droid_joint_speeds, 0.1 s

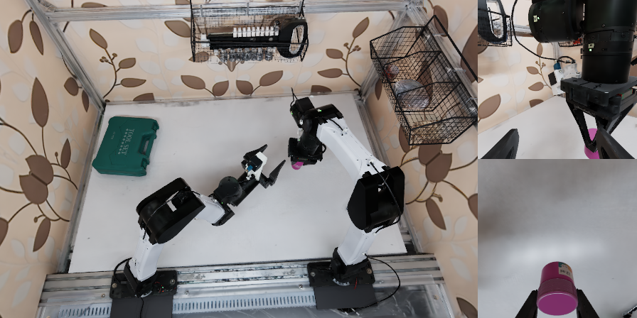R joints 16 102 92 -76 -2 26, 328 -201 147, 4 6 -100, -17 -98 -7, 34. L joints -54 120 50 81 -5 7, 325 -111 200, 64 -73 22, -74 -67 -8, 71. Camera -126 13 964, 50 -2 -86, -5 -100 -1

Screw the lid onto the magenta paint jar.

[0.24, 0.32, -0.02, 0.19, 0.05, 0.23, 0.71, 0.25, -0.39, -0.28, -0.30, 0.02, -0.11, 0.24]
